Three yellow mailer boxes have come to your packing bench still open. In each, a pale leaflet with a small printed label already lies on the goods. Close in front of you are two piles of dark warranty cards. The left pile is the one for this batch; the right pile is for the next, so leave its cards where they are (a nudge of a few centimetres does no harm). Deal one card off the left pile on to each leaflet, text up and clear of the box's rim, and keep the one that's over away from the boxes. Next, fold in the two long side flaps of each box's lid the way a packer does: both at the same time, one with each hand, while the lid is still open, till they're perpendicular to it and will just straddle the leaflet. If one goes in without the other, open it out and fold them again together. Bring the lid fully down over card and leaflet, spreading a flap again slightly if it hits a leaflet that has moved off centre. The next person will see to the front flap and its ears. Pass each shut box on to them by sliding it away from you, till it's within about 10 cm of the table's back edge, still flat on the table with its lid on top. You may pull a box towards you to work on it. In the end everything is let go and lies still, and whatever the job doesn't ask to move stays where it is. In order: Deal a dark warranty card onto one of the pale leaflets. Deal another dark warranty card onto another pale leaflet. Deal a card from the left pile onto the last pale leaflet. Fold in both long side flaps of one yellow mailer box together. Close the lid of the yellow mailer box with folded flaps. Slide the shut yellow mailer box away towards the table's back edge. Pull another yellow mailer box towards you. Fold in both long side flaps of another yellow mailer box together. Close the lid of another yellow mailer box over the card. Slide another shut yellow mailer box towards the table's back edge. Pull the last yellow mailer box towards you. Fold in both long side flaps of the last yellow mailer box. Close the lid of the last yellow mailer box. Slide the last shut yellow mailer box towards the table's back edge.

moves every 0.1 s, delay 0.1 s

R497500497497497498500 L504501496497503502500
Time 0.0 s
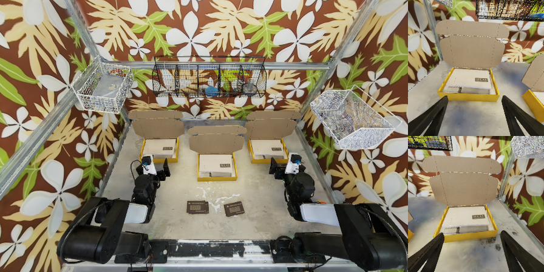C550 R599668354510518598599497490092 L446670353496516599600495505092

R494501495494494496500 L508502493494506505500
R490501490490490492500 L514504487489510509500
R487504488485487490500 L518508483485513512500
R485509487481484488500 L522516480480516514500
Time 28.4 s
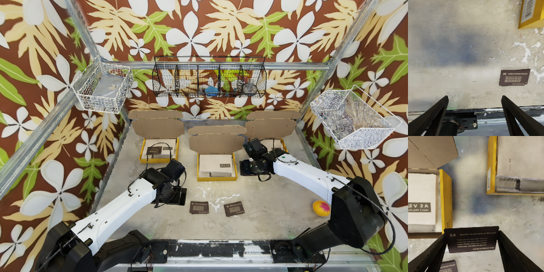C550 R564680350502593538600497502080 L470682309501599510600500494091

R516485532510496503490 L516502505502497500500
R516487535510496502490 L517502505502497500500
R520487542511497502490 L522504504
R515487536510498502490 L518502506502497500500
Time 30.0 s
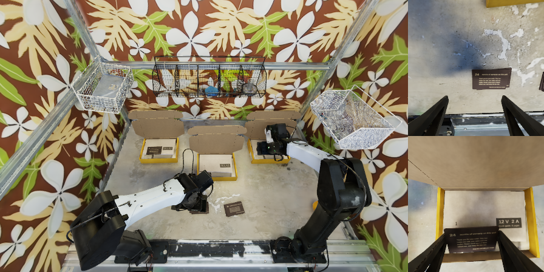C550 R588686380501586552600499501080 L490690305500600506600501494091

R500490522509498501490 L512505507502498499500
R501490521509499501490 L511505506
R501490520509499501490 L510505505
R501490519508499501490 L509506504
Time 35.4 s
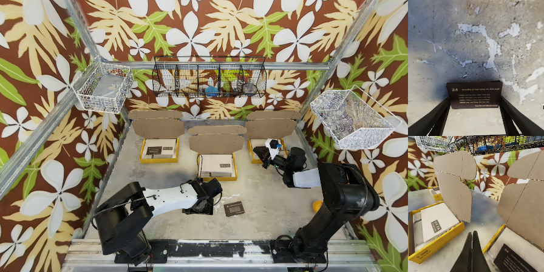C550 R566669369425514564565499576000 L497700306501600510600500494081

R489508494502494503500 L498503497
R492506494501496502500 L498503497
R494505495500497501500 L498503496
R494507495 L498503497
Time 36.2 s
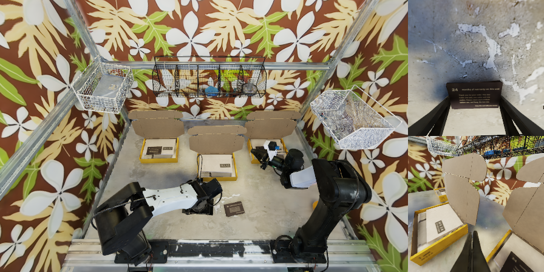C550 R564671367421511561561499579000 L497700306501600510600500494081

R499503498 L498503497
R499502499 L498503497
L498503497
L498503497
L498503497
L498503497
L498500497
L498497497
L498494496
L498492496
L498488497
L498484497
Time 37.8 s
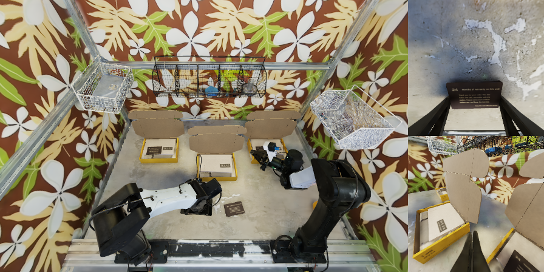C550 R564671367421511560561500580000 L496698304498600508600502494081

L504487501
L504488501
L505488501
L505488501
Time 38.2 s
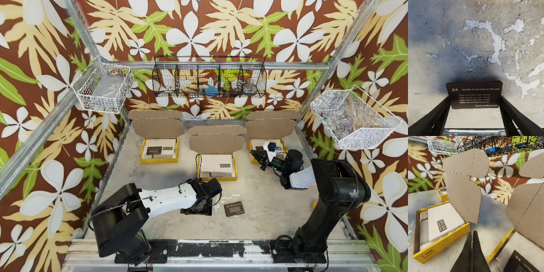C550 R564671367421511560561500580000 L495698304498600508600502494081

L505489501
L504493501
L502497500
hold
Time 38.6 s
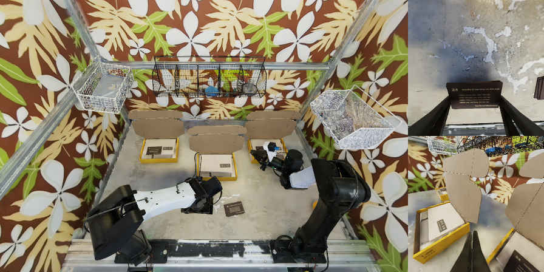C550 R564671367421511560561500580000 L497695305501600509600500494081

hold
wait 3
L500506501
L500511500
L500513500
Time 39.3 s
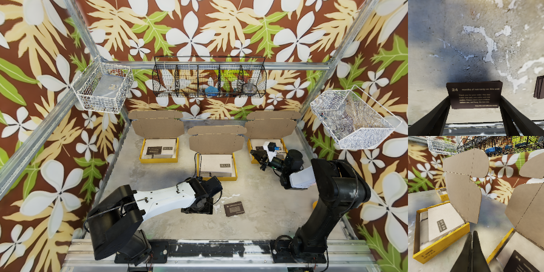C550 R564671367421511560561500580000 L497695305502600509600499494081

L499516500
L497518498
L496517498
L497515498
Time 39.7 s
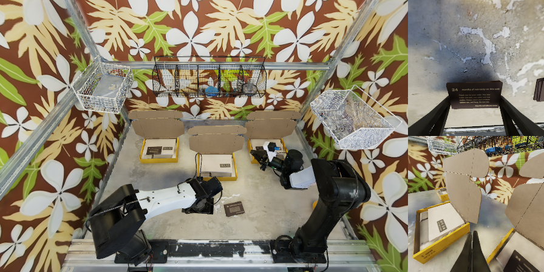C550 R564671367421511560561500580000 L498697305502600509600499494081

L497513498
L497512498
L496511497
L495510497498500502514
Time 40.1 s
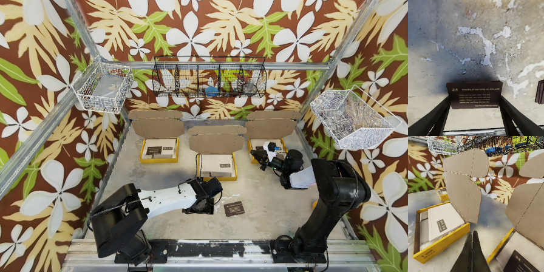C550 R564671367421511560561500580000 L498698305502599510600498494081

L495509497498500502511
L495510497498500502509
L495509498
L495506502
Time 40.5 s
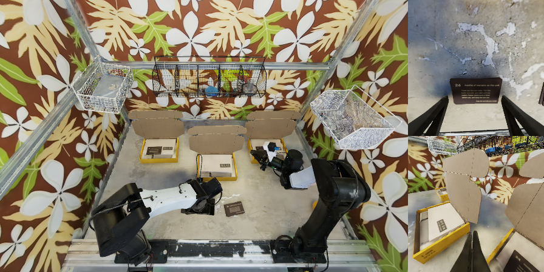C550 R564671367421511560561500580000 L497700304501600508600500494091

L496502506
L493500507
L489500507
L486499506
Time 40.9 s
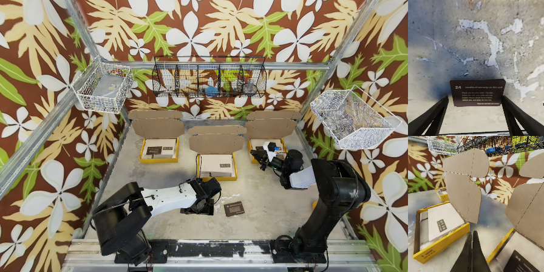C550 R564671367421511560561500580000 L497700305502600506600498494091

L482498505
L480498504502500502500
L480498503502500503500
L481497503502500503500
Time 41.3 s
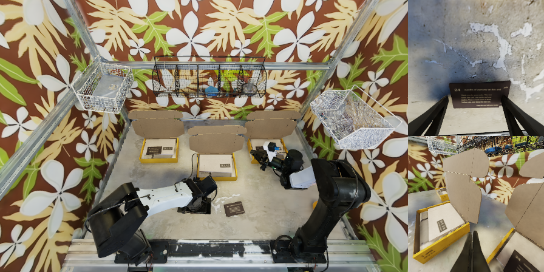C550 R564671367421511560561500580000 L493700306503600507600498494091

L481497503
L483497503
L484497503
L484497502
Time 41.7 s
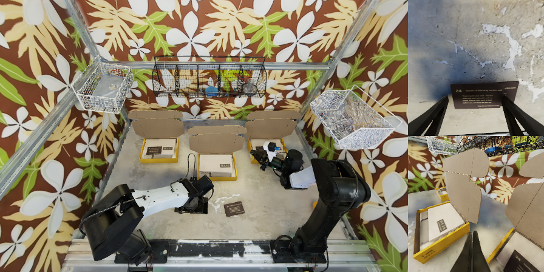C550 R564671367421511560561500580000 L490700306502600507600498494091

L484496502
L483496502
L483496502
L483496502
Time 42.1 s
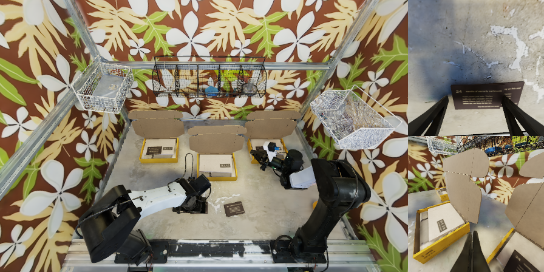C550 R564671367421511560561500580000 L488700307502600507600498495091

L486496501
L489496501
L491496500
L492496500
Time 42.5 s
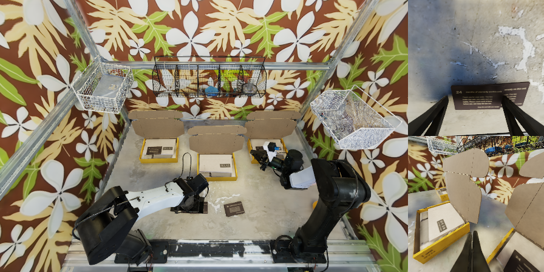C550 R564671367421511560561500580000 L486700307502600507600498494091

L492496501
L492495501
L493496501
L496497501
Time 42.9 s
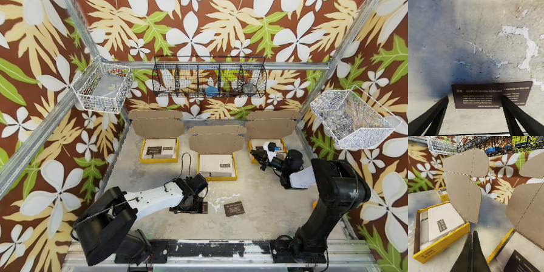C550 R564671367421511560561500580000 L485699307500600508600500494091

hold
hold
hold
hold
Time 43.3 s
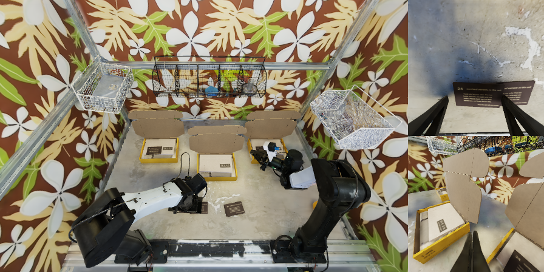C550 R564671367421511560561500580000 L484699307500600508600501494091

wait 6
L503500499500501498500
L504500497500502498500
L505500496500503497500
L507501495500503496500
L507503496499503496500
L507504498499502497500
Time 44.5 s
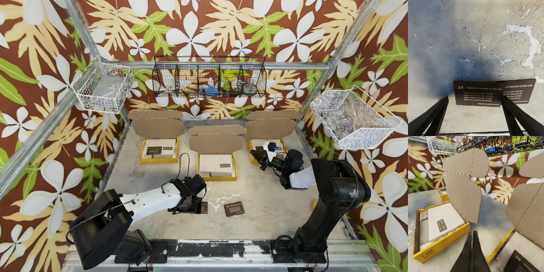C550 R564671367421511560561500580000 L484699306501600508600499493091

L507504499499502497500
L506505498
L505507498
L505507497
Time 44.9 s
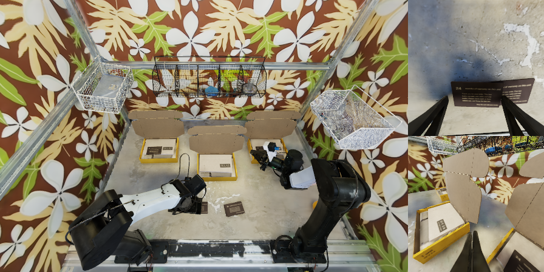C550 R564671367421511560561500580000 L484700306502600509600498492091

L506505498
L505504498
L505504498
L505504498
L505504498499501499480
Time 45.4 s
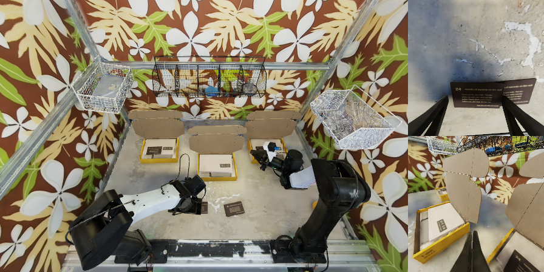C550 R564671367421511560561500580000 L484700306503600509600498492091

L504504498499501499480
L503504499499501500488
L503504498499501500492
L503504499499500500492
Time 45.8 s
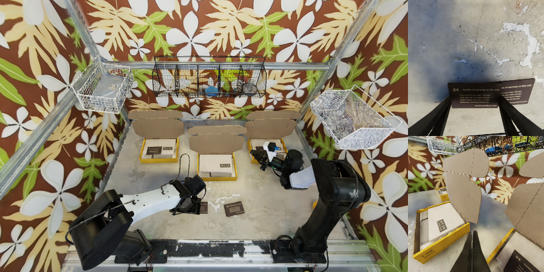C550 R564671367421511560561500580000 L484700306503600509600498492080

L502504499499500500492
L502504498
L501504498
L501504498
L501504498
L501504498
L501504498
L501504498
L501504498
L501504498
L501504498
L501504498
L501491498
L501478498
L506459505501500500490
L509442511504500500490
L514445521508499500490
L513458526510498502490
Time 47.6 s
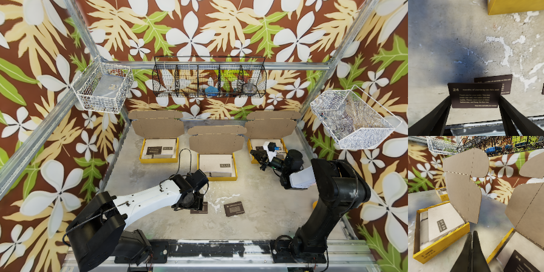C550 R564671367421511560561500580000 L491686311507599513599494491080

L510473527510496504490
L511482532511495505490
L514484536513495504490
L517483540514495503490
